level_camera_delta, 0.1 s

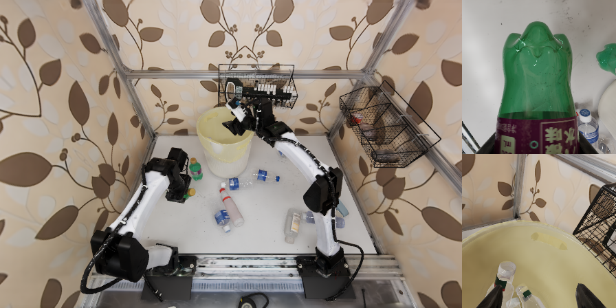R -11 543 634, -75 30 59, 56 -20 80, 62. L -200 712 367, 3 99 16, 18 -16 97, 57. Camera 891, -1 78 63, 100 1 0

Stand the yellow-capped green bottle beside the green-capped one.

R566500448500481487501 L523473539497491452490
